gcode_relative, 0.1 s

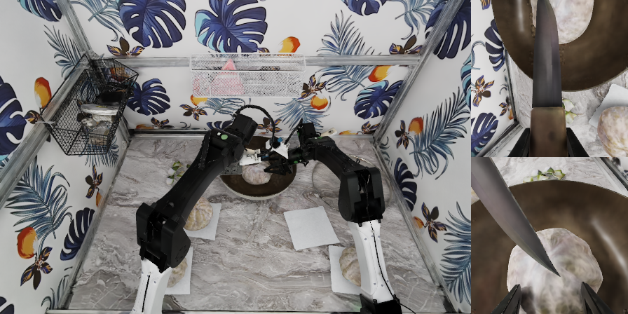R 534 -91 91, 14 86 -50, 99 -16 -1, 55. L 455 56 218, 56 4 -83, -83 1 -56, 30. Camera -99 67 864, 66 -4 -75, -7 -100 -1

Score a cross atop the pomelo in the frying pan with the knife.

T1 G91 G1 X0.0 Y0.0 Z0.0 A0.0 B0.0 C0.0 S55.0
T2 G91 G1 X-0.9 Y0.0 Z1.7 A0.0 B0.0 C0.0 S0.0
